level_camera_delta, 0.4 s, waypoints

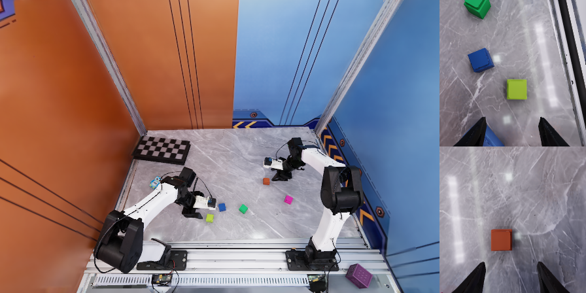R 272 833 498, -46 88 9, 13 -3 99, 58. L -90 824 306, 46 89 -8, -18 0 -98, 59. Camera 900, -1 77 64, 100 1 0

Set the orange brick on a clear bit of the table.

R496507492494500500499 L505515496497499500499
